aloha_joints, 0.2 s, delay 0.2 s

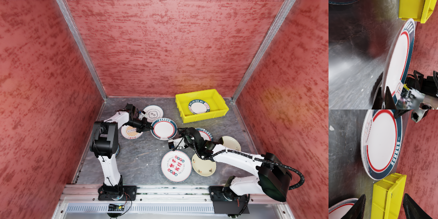R joints 48 79 43 0 16 -76, 299 -45 147, 73 39 -56, 50 24 83, 53. L joints -4 112 75 -45 55 -14, 362 136 98, 1 -83 -56, 7 -56 82, 5. Camera -121 59 889, 64 -1 -77, 0 -100 1
[-0.074, 1.951, 1.315, -0.784, 0.965, -0.238, 0.06, 0.845, 1.370, 0.751, 0.008, 0.283, -1.330, 0.59]

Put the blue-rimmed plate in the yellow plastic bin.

[-0.110, 1.996, 1.429, -0.785, 0.996, -0.289, 0.00, 0.874, 1.319, 0.675, 0.055, 0.284, -1.351, 0.60]
